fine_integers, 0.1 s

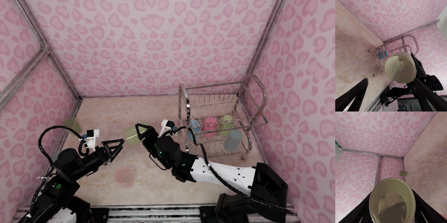R 263 39 287, 77 64 -9, 4 -19 -98, 68. L 213 124 260, 63 -77 -9, -23 -30 93, 93. Camera -132 -77 875, 64 1 -76, -1 -100 -2
26320,3870,28654,-16169,5912,-7912,6818,21278,12377,26039,17032,2652,7984,9313

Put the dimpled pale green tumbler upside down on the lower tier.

23810,1426,30610,-17897,3667,-8822,2772,19765,11909,22081,19719,1150,7861,9340
